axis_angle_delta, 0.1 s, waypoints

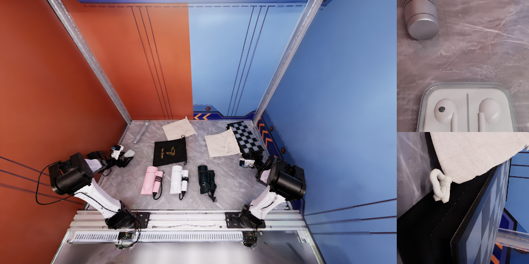R 375 -426 43, 92 16 -35, 35 5 93, 35. L 383 463 13, 75 -39 -53, -46 -89 1, 85. Camera -54 -64 793, 65 0 -76, 0 -100 -1

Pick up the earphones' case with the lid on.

right rotation: 0.02 0.20 -0.98 0.6; gripper: 0.0
left position: -0.1 0.0 -0.2; rotation: -0.37 0.87 0.33 1.0; gripper: 5.0
